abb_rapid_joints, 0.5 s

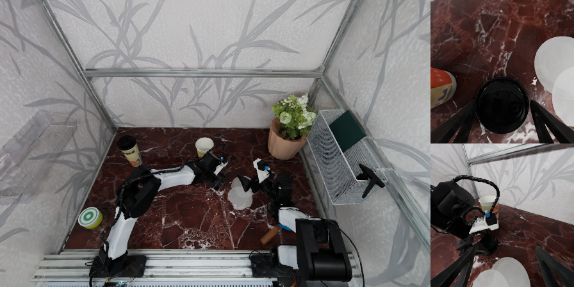R joints -2 75 17 46 -38 -6, 336 -207 166, 78 60 -16, 61 -79 -2, 94. L joints -45 126 86 -15 0 1, 380 -74 27, 39 -40 -83, -71 -70 0, 82. Camera -121 -62 894, 64 0 -77, 0 -100 0
T_ROB_R: MoveAbsJ [-1.6,75.0,17.0,46.1,-38.4,-6.3], vmax, fine, tool0;
T_ROB_R: g_MoveTo 94.2;
T_ROB_L: MoveAbsJ [-45.0,126.3,85.5,-15.2,0.1,0.6], vmax, fine, tool0;
T_ROB_L: g_MoveTo 82.0;

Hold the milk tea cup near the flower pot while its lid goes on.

T_ROB_R: g_MoveTo 94.0;
T_ROB_L: MoveAbsJ [-44.9,126.9,86.2,-15.9,0.1,0.6], vmax, fine, tool0;
T_ROB_L: g_MoveTo 70.9;
